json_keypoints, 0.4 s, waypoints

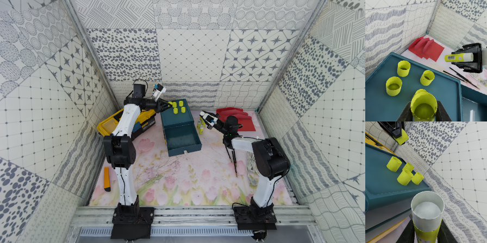R 485 -65 242, 67 74 6, 55 -55 62, 24. L 512 136 291, 32 -87 -37, -84 -45 31, 24. Camera -110 63 901, 63 -1 -77, -1 -100 0
{"right": {"points": [404.0, -154.0, 235.2, 472.4, -53.2, 228.7, 496.7, -77.5, 255.9]}, "left": {"points": [473.5, 240.1, 335.3, 494.1, 125.9, 297.4, 530.8, 145.4, 283.9]}}

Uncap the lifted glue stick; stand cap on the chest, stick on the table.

{"right": {"points": [402.2, -167.8, 212.8, 488.2, -83.5, 210.4, 499.5, -97.3, 220.4]}, "left": {"points": [516.9, 266.3, 304.3, 554.7, 161.4, 258.8, 572.7, 170.3, 257.8]}}
